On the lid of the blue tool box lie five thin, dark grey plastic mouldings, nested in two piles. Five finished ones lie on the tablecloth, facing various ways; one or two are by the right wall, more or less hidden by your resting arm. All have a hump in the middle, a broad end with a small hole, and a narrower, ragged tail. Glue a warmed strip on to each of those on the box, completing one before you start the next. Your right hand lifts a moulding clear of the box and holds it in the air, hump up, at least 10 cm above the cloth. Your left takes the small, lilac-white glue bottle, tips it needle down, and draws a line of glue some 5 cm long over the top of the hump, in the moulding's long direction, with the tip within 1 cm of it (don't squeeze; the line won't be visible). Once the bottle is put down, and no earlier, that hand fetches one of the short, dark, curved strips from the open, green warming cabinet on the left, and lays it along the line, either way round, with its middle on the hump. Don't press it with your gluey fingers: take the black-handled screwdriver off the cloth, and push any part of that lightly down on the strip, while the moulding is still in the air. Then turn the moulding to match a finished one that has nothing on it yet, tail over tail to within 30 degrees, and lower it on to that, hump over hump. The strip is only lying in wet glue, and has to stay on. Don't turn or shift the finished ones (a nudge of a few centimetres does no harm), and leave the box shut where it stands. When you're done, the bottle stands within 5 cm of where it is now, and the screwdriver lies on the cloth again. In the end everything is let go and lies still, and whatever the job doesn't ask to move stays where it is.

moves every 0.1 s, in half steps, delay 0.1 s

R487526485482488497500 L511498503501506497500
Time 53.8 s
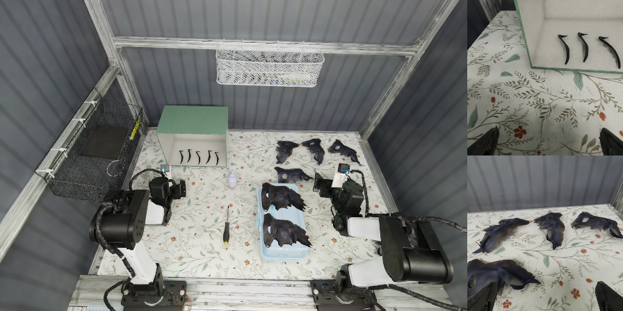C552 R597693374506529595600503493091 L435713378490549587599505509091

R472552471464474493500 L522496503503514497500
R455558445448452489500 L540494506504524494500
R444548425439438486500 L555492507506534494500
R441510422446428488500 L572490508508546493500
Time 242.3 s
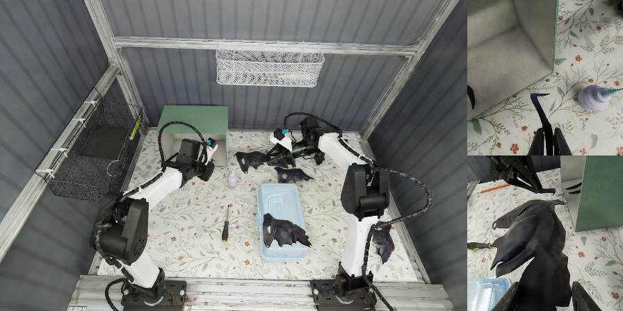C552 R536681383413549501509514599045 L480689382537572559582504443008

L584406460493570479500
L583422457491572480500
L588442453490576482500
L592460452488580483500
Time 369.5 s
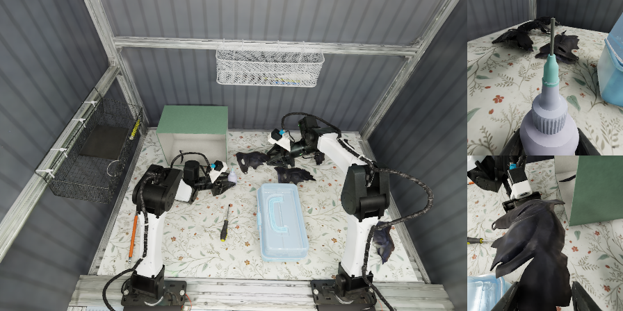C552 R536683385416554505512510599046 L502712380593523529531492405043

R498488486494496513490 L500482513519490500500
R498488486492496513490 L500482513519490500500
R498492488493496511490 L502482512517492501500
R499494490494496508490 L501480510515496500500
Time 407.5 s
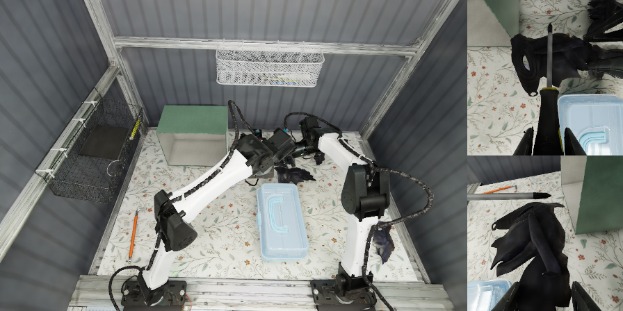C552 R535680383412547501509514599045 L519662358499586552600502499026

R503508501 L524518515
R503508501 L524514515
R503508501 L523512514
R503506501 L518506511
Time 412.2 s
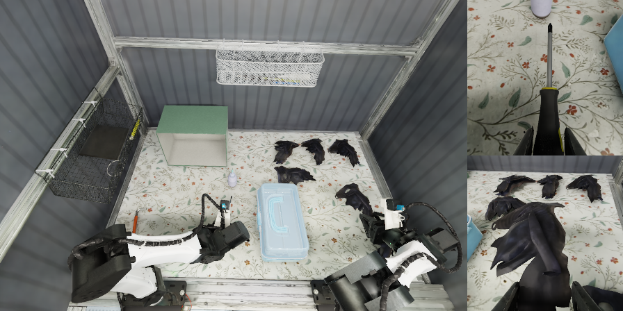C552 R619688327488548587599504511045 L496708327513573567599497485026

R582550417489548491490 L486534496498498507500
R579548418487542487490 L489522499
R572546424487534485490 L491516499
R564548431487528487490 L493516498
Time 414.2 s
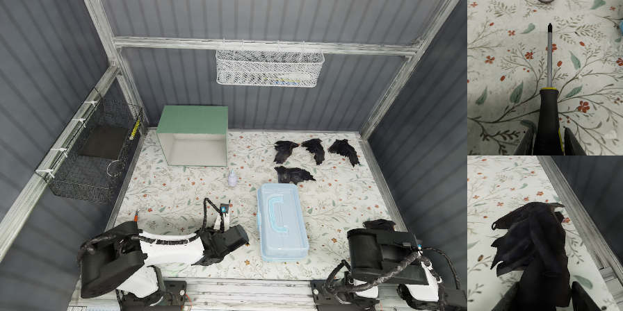C552 R640708305529555579595495468045 L494714327510574566599500486026

hold
hold
hold
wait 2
R508506499500498494490 L504506501499502498500
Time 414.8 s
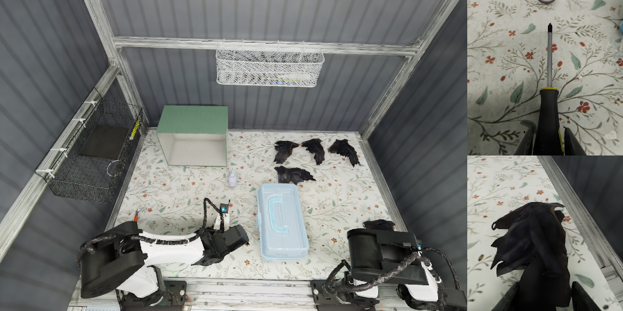C552 R639709304529555578595496468045 L494714327510574566599500486026

R516512499498498488490 L509510501501502496500
R513518500499498490490 L509518501499502496500
R508520499499498492490 L511520501
R504516501 L511518501497502497500
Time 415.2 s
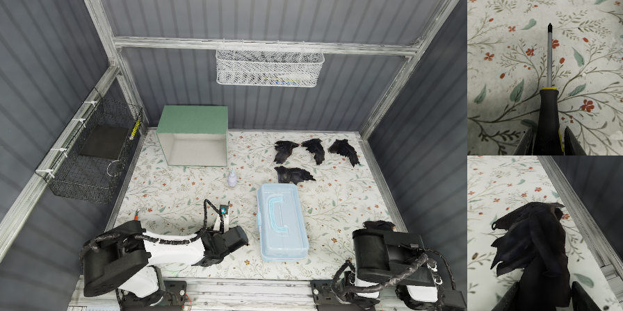C552 R640711304530555578594495467045 L493716326509574566599500486026

R503514501499498496490 L509516501
R499512503499498498490 L507514502495502497500
R495514504501498502490 L504514501
R495510504 L506510500
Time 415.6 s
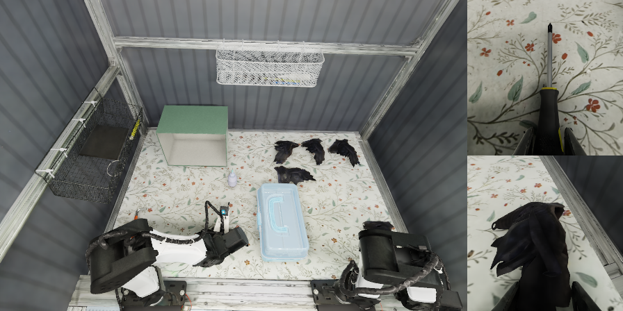C552 R640714304530555578594494467045 L493718327508575566599501486026

R497506503 L508506498495502497500
L510504499495504497500
L510502499495504497500
R499500503500498500524 L510502499495504497525
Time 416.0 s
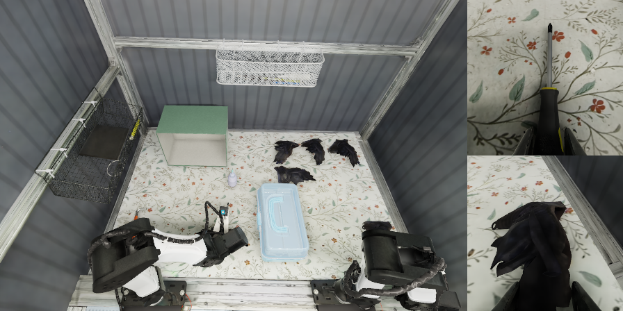C552 R639715304530555578594495467045 L493719327507575566599502487026

R499500503500498500524 L510502499497504497525
R499500503500498500517 L510500499497504497515
L510500499
L508500499
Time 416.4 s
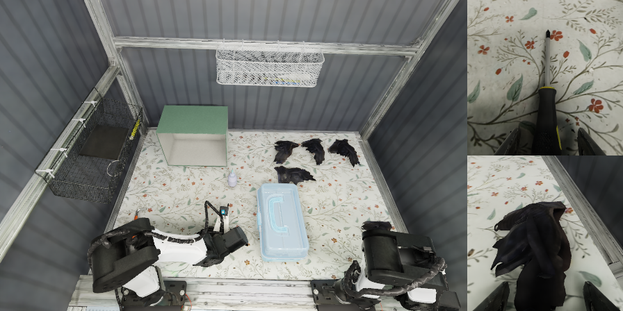C552 R639715304530555578594495467068 L493720327509576565599501486050

L506498500
L504498501
L503496501
L503496501
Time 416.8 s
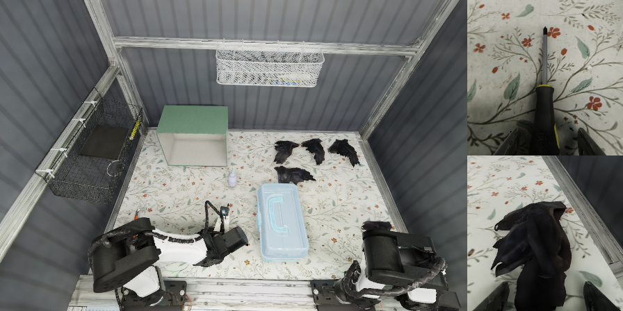C552 R639715304529555578594496468068 L494720326509576564599500485050

L503496501
L503496501
L503496501
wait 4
R492496501502498506500 L495496497499498503500
R484492501503498510500 L487494494497498505500
R485484499503498510500 L487488492497498505500
R491476497502500506500 L486482490497498505500
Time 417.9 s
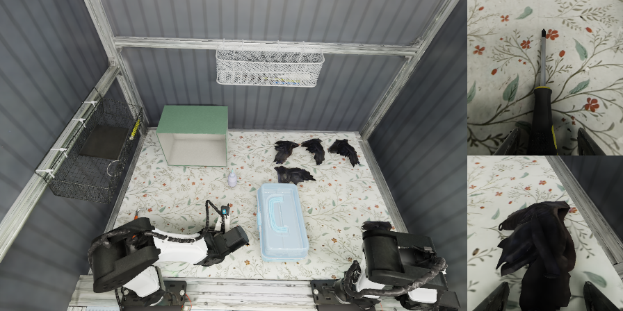C552 R638715305527555579595498469068 L494719326509577564599501485050

R496470495 L489476491
R500470494 L490472495
R498472494 L489474493
R496472495 L489476491
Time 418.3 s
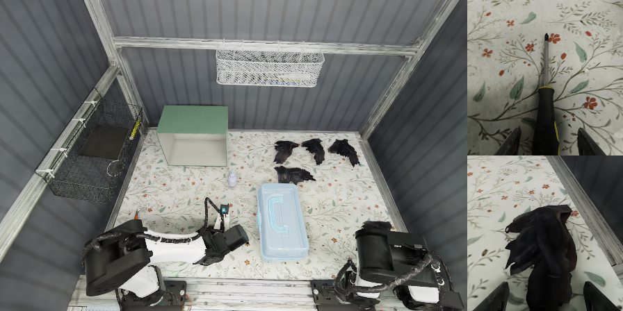C552 R637711304526556579595498470068 L493716326508577563599502485050

R492468496504502505500 L486476488497498505500
R491464497504502507500 L481476487498498507500
R484450497506502511500 L476462485497498509500
R479436499506502513500 L469450483496498514500
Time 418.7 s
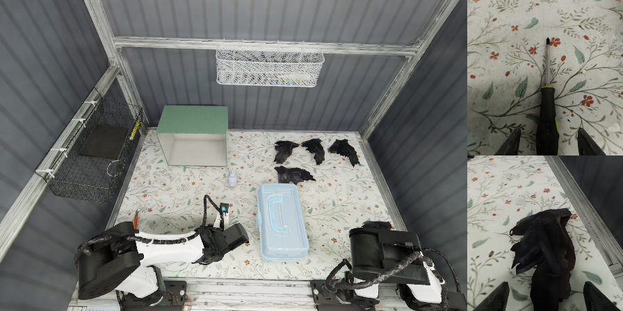C552 R637708304525556579595500470068 L492712325507578563599503485050

R484424497507502508500 L476434485497498509500
R489418497506502504500 L481426487498498507500
R497424497504502499500 L487428492501498504500
R504428494503502495500 L494434494502498499500
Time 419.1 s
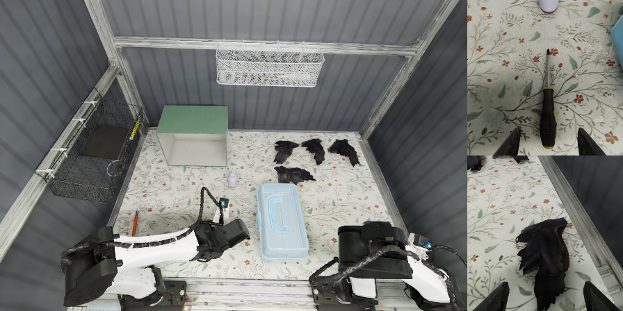C552 R637697303525556579595500469068 L493701325507578562599503485050

R509446495502502493500 L499450496503498497500
R511458494502502493500 L501460497503498497500
R506474498503502495500 L497478499
R502480499 L493486498
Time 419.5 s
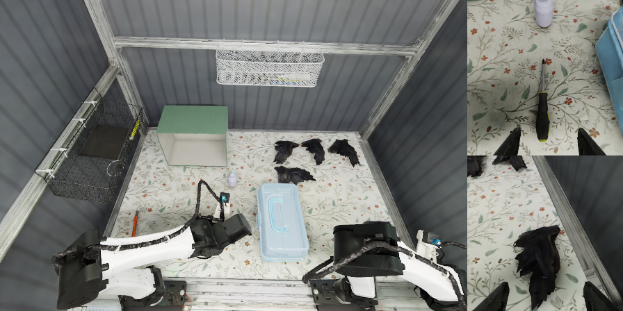C552 R638690302527556578595496470068 L494693325510577563599500484050

R502484499 L491494497
R502484499 L491494497
R502486499 L493494498
R502486499 L493494498
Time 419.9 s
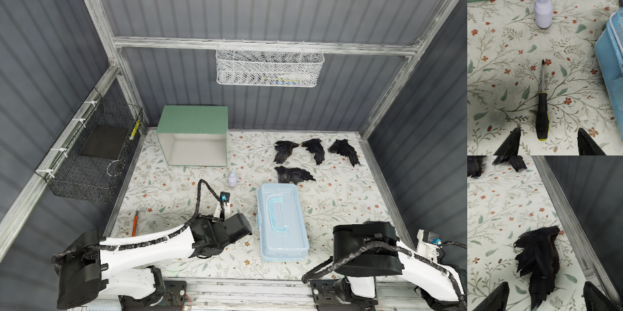C552 R638690302527556578595496470068 L494693325510577563599500484050

R502486499 L493492498
R502490499 L496494499
R500494500 L496496501
hold
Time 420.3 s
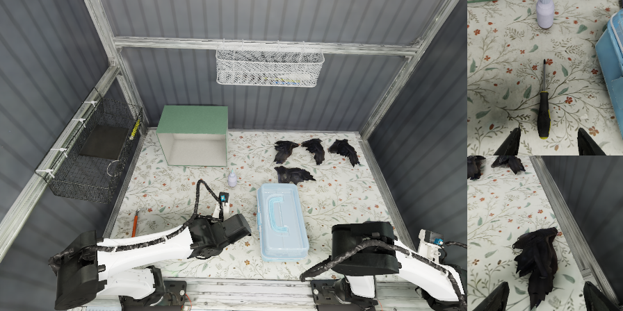C552 R639688301529555578595495469068 L494692324509577564599500485050

hold
hold
hold
hold
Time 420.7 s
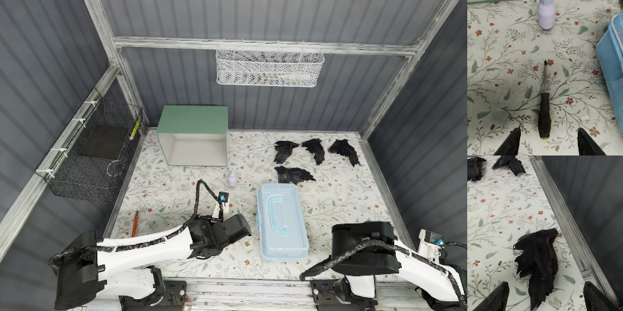C552 R639688302529555579595495469068 L493692325509576564599501485050

hold
hold
hold
hold
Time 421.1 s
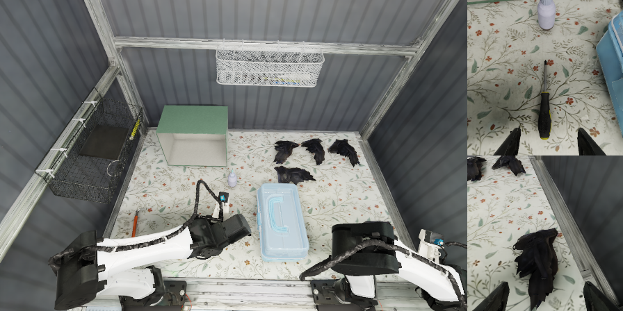C552 R639688302529555579595495469068 L493692325509576564599501485050

hold
hold
hold
hold
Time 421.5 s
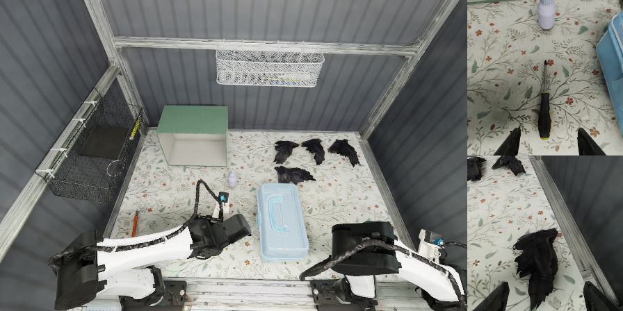C552 R639688302529555579595495469068 L493692325509576564599501485050

hold
hold
hold
hold
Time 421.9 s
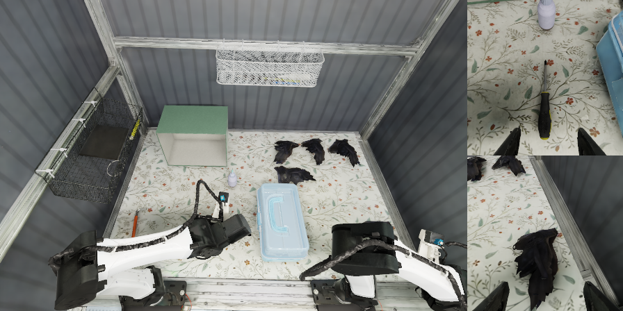C552 R639688302529555579595495469068 L493692325509576564599501485050

done
